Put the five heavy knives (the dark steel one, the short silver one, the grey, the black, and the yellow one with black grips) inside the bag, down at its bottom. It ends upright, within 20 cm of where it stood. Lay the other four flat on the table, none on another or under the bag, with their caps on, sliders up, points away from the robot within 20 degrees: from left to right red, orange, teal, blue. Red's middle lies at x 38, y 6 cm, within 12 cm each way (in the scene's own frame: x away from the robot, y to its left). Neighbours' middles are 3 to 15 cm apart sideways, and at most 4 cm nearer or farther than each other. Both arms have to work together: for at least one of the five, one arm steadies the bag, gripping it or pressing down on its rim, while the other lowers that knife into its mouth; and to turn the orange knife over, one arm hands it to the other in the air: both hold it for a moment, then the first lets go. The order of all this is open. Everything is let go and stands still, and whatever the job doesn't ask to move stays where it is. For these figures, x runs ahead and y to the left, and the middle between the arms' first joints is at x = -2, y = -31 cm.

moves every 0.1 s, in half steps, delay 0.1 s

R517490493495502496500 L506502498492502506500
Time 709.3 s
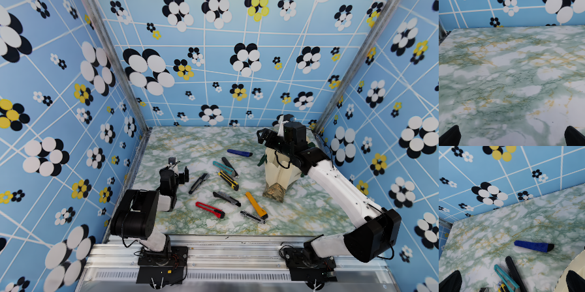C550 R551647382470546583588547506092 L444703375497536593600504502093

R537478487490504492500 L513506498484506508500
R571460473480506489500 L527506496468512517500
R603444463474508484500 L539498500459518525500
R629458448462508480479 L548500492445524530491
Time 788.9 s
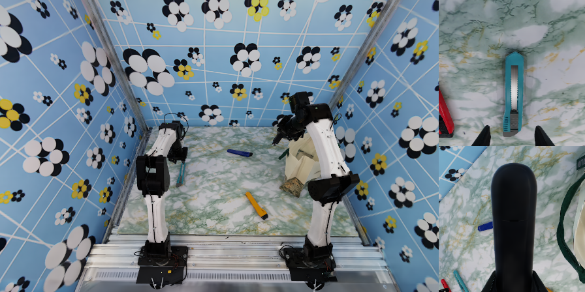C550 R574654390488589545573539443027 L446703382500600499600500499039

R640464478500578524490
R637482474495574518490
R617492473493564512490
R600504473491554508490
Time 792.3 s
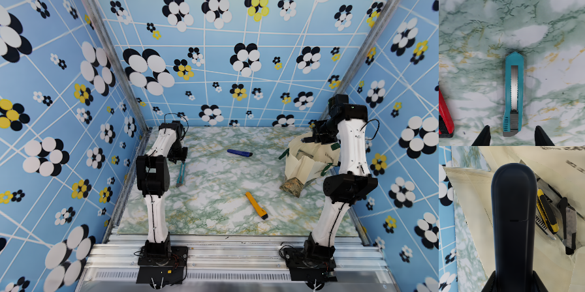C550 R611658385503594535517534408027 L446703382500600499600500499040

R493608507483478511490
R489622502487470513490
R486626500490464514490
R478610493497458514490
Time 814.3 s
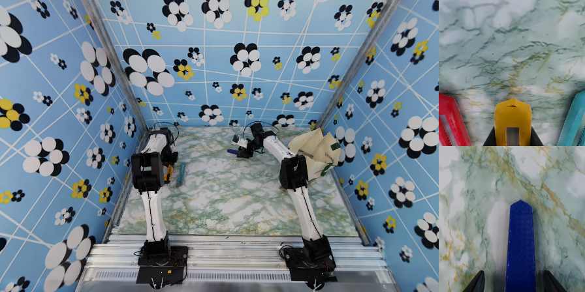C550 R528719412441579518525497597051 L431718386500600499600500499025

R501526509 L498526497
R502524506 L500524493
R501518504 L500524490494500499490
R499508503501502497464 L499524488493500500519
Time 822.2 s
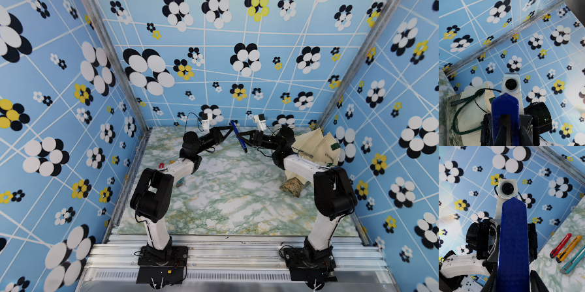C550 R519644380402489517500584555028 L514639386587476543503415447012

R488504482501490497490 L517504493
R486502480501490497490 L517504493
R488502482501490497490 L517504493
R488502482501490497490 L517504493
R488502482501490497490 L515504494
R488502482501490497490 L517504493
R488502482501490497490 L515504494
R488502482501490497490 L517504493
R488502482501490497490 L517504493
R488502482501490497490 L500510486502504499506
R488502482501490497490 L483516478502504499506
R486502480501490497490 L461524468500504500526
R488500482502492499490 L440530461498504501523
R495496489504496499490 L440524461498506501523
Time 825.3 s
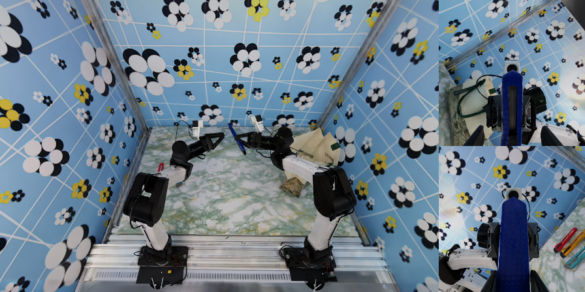C550 R516645377401489512498583555028 L504643379588475540501416446050

L562480535
L563490539
L556510547492494503500
L542524544489494505500
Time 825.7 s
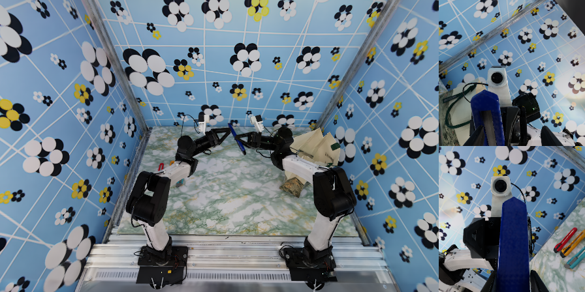C550 R517645377401489512498583555028 L511636380589472537499418442050

L535524537491494504500
R494502492 L527524530491496504500
R492504488501494497490 L524524525492496503500
R491502487501494497490 L523524523492496503500
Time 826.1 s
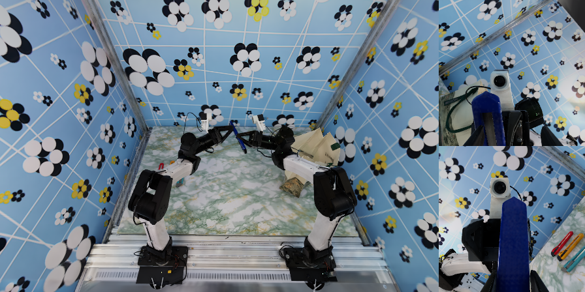C550 R518645379402489516499584555028 L513636383588473539500417444050

R491504487501494497490 L523524523492496503500
R491502487501494497490 L522524521494496502500
R491502487501494497490 L523524520494496502500
R491500487501492497490 L521522517494498502460
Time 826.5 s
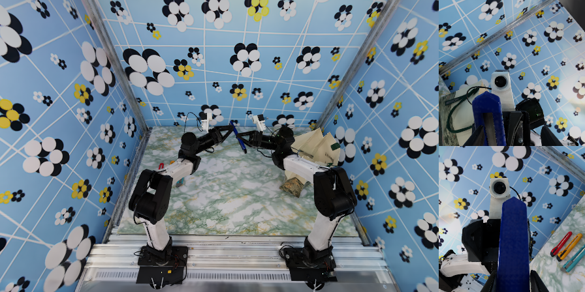C550 R518645379402489517500584554028 L513637383588474540500417444050

R490498482502492499490 L520518515495498503460
R490500482502492499490 L520510508498500501478
R490500485499492498490 L518496498
R489500483499492498490 L518496498
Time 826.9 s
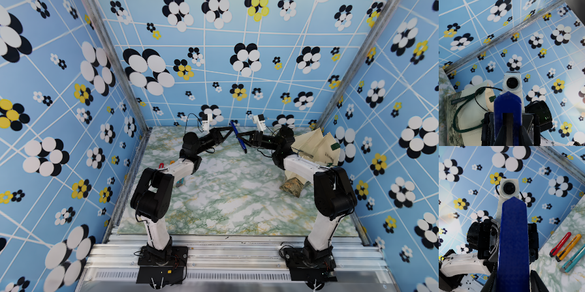C550 R519645380402489517500584555028 L514640386587476543503415447011

R489500483499492498490 L518496498
R489500483499492498490 L518496498
R489500483499492498490 L518496498
R489500483499492498490 L518496498
R489500483499492498490 L518496498
R489500483499492498490 L518496498
R489500483499492498490 L518496498
R489500483499492498490 L517496496
R489500483499492498490 L517496496
R489500483499492498490 L499502488503504501506
R489500483499492498490 L482508481503504501506
R489500483499492498490 L461516471503504501527
R489500483502492499490 L440524461500504500523
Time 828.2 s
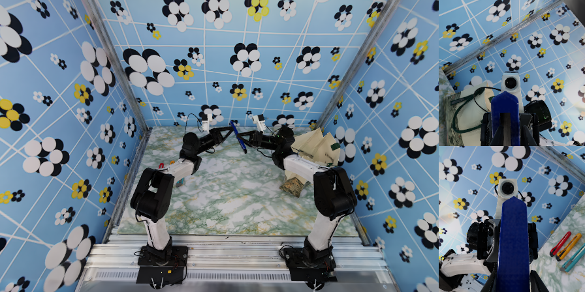C550 R518645379402490516500584554028 L513641385587476542503415447022

R494496492 L440514461502504499523
R510492510 L444498463504504499512
R517490522502510503490 L464490472506504498507
R515488521502512503490 L479484476506504498500
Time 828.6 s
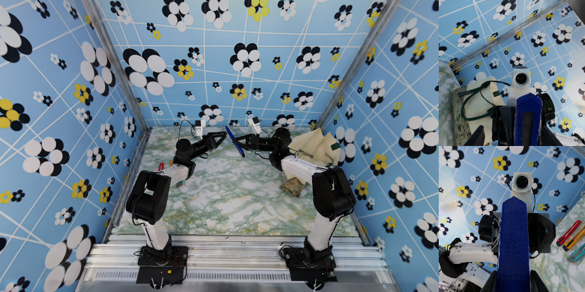C550 R514646374401491507496584554028 L506646382587478543503414449050

R514490520502510503490 L488482479506504498500
R511490517501510502490 L489484481506504498500
R506492513501506502490 L489486483
R502494506 L489486483
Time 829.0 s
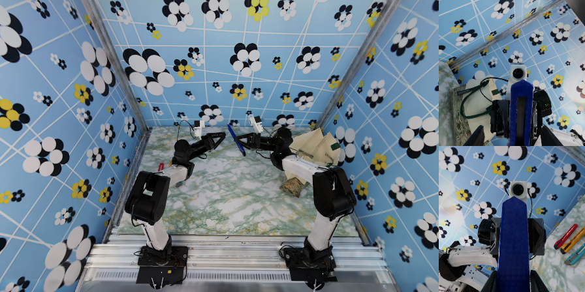C550 R516646376401491510498584554028 L505645381588477542502415448050

R501494502 L489488488
R500494500 L492492491
R500494500 L495496496
R500494500
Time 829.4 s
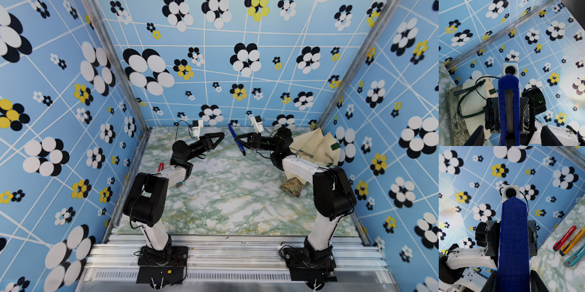C550 R516646376401490511498584554028 L504643379588475540501416446050

R500496500 L499504503
R500496500 L501504502
L501504502
L499504503
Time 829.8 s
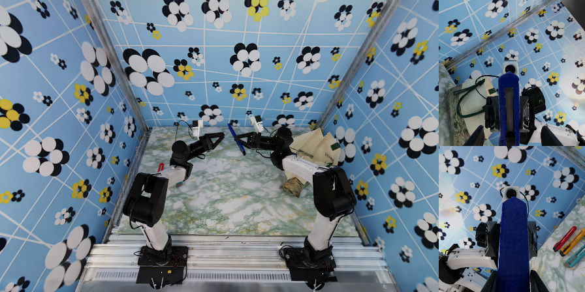C550 R516645377401490511498584555028 L504643379588475540501416446050

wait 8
L516498509
L531492517
L551486526
L564480534
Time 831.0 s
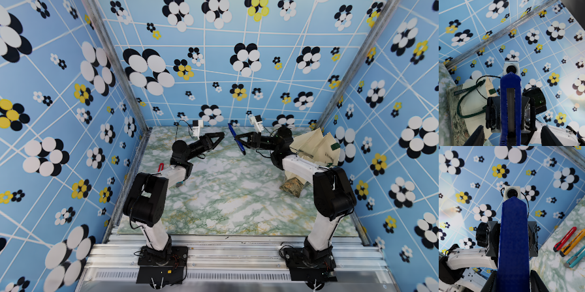C550 R516645377401490512498584555028 L505642379588475540501416446050

L565488535
L555498535495496503500
L539504532495494503500
L530506526497496502500
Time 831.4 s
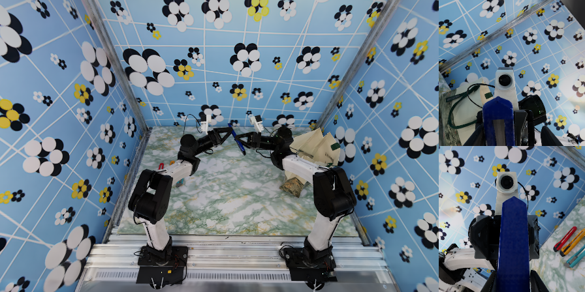C550 R516645377401490511498584555028 L513639382588474539500416445050

L521508520
L517510518
L515508512
L514504510
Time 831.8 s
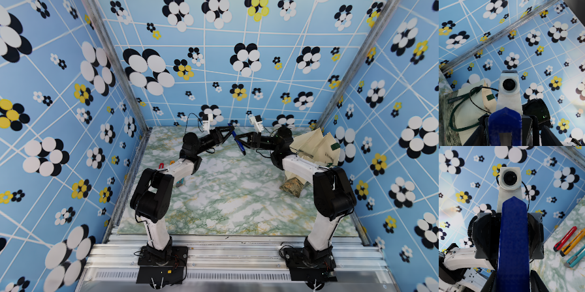C550 R516645376401490511498584555028 L514639384588476540501416446050

L516502509
L516502509
L512504507498498501460
L507504503498498501460
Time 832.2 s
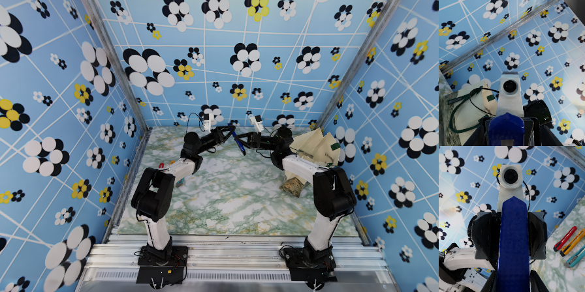C550 R516645376401490511498584555028 L516639385588476540501416446041

L502502503500498500479
L500498500502500499487
L500498500500500500487
L500498500502500499487
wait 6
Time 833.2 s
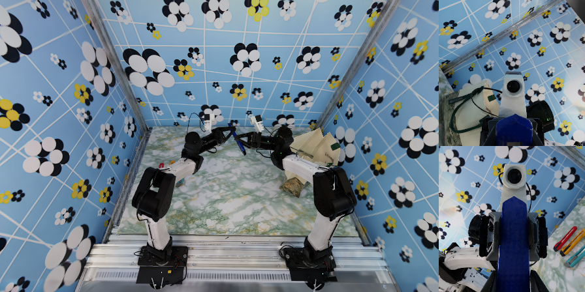C550 R516645376401490511498584555028 L516640385588476541502415447025

R500502500500502500525
R500500500500502500525
R500502500500502500517
L501494497
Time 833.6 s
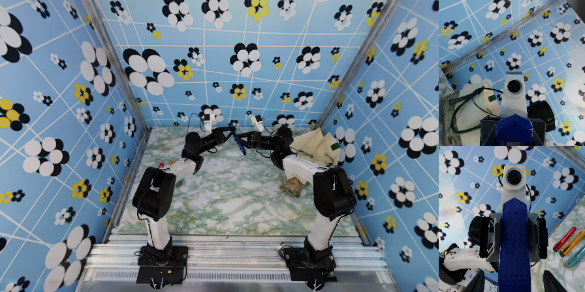C550 R516645377401490512498584555051 L516640386588476541502415447025

L501494497
L501494497
R524504493 L480502489
R548506492 L459508479
R578510486 L425530464495500506490
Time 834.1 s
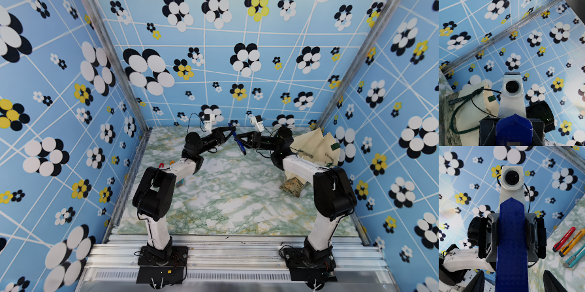C550 R518646377401491513499584554051 L516640385588475541502416446025

R597508482 L395544453489498512490
R585506479504494502500 L388552456479496526490
R562502474506490501500 L398562461472496536490
R531498474506488501500 L425584471461498546490
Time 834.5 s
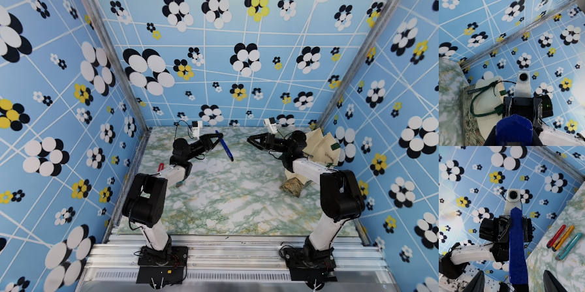C550 R533648378402490517500585553051 L500648382587485548511413452025

R511498478504490499500 L440612480451498553490
R502500482502492499500 L451634488443498555490
R498504487501494497500 L450634491442498557490
R499504488501494497500 L446628488442498561490
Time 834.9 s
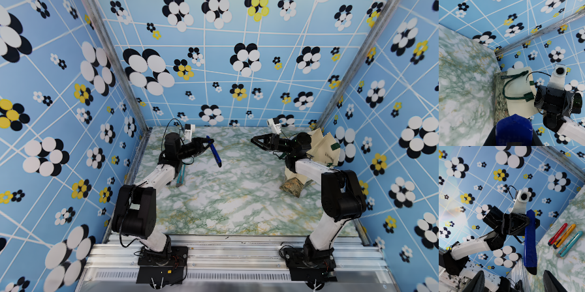C550 R535647376402489514499584555051 L491659382584514552534411469025

R499506488 L442632489441496567490
R500506493 L436646488437496572490
R499506496 L432656481434498574490
L427654475435500576490
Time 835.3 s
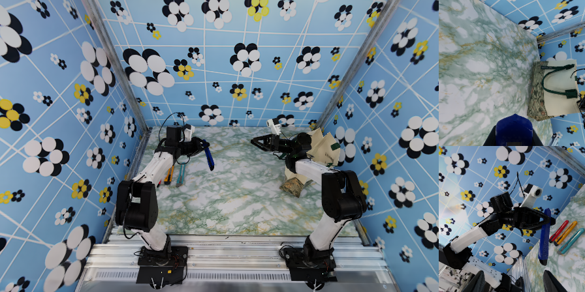C550 R535647375401490512498584555051 L484672386573549548561422487025

L425642471438502576490
L424630470441506577490
L424622467442510578490
L426614463444512577490
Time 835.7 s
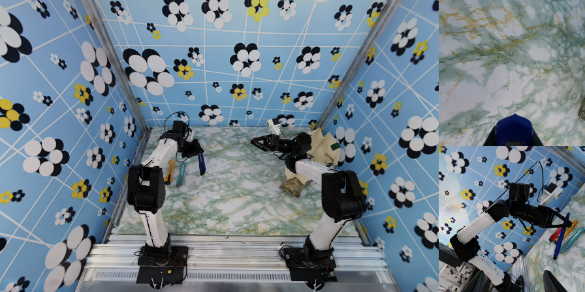C550 R535647374401490511498584555051 L474691390548581533586448503025

L432606457444516574490
L436590452450516565490
L439576452455514558490
L446556449459512547490
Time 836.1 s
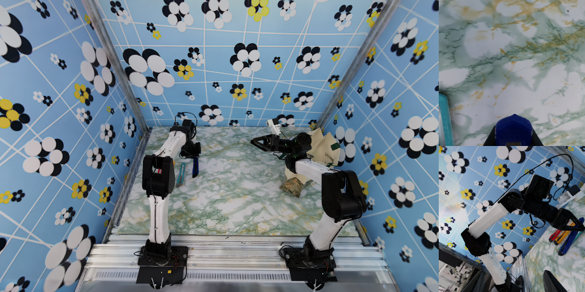C550 R535647374401490511498584555051 L467705392519597515598481503025

L457540454465510538490
L470526455471506525490
L478516454477502516490
L484510455480500509490
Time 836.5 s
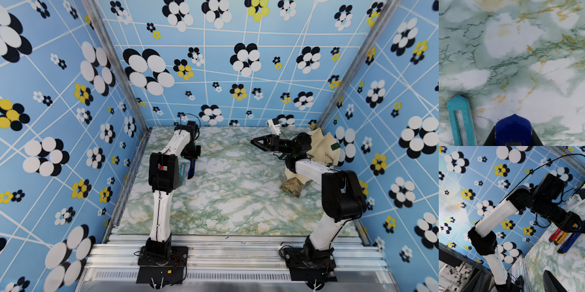C550 R535647374401490511498584555051 L463710392503600507600497500025

L489510459482500505490
L492510460481500504490
L492510460481500504490
L492510464482498502490
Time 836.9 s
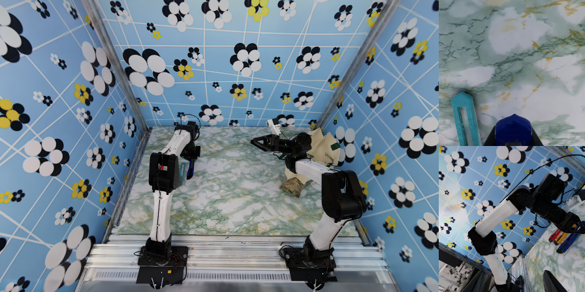C550 R535647374401490511498584555051 L462710391501600505600499499025

L495508472487498502490
L496508481491498501490
L497508488494498502490
L497508492
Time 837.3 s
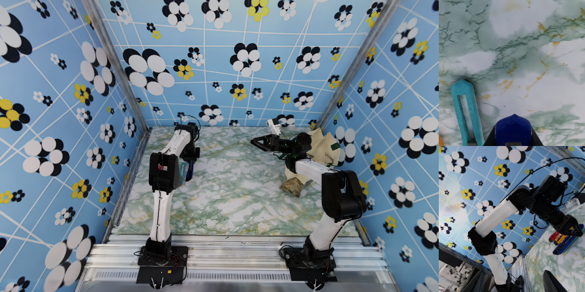C550 R535647374401490511498584555051 L461710388500600500600500499025

L499506496
L499506498
hold
hold
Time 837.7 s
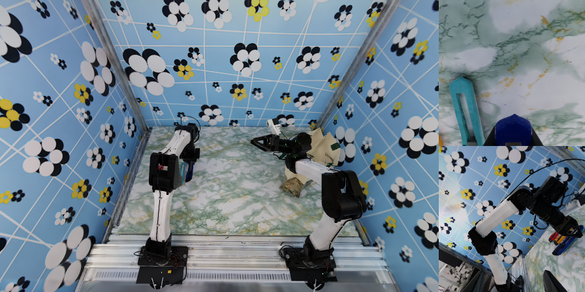C550 R535647374401490511498584555051 L461711387500600498600500499025

hold
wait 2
L504516502
L504534502
L507550503
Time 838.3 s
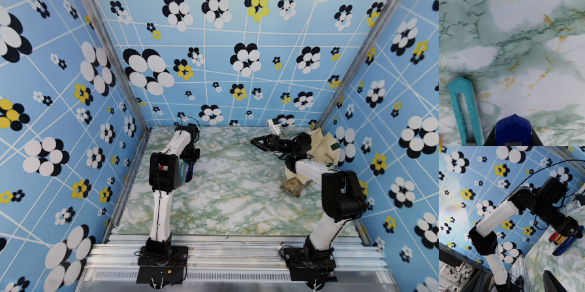C550 R535647374401490511498584555051 L461713386500600498600500500025

L507556507
L506544513506502498490
L507528517508502497490
L505510518508502497490
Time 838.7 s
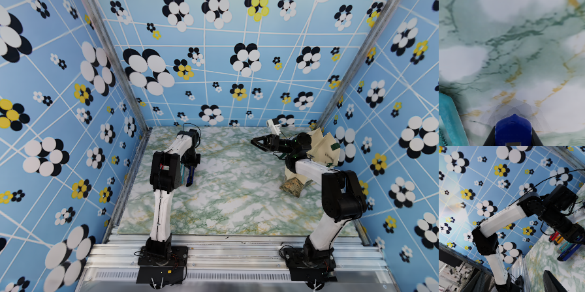C550 R535647374401490511498584555051 L461721384499600495600501500025

L504502517508502497490
L505502514508502497490
L505502514508502497490
L505502514506502498515
L505502514506502498515
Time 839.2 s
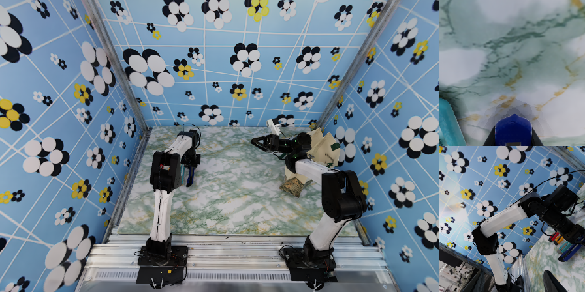C550 R535647374401490511498584555051 L461722384499600495600501500026

L506502515508502497512
L509504513507502495500
L509504513505502494500
L509504513505502494500
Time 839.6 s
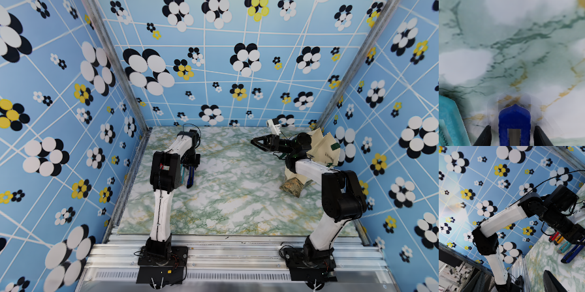C550 R535647374401490511498584555051 L460722385497600495600503500038

L509480513505502494500
L509456513505502494500
L503412508507502495500
L494372502508502494500
L463356470505502494509
L435348443505502494509
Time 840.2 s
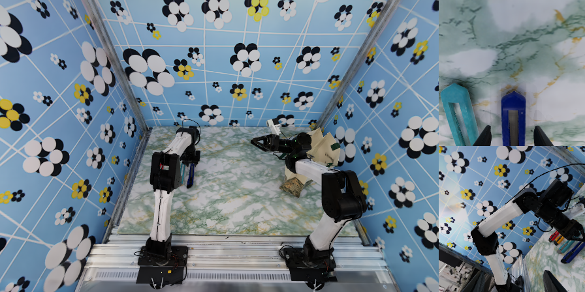C550 R535647374401490511498584555051 L460714386497600496600503500040

L417362431505502494508
L413388429505502497500
L436428442502504496500
L457454454501506497500
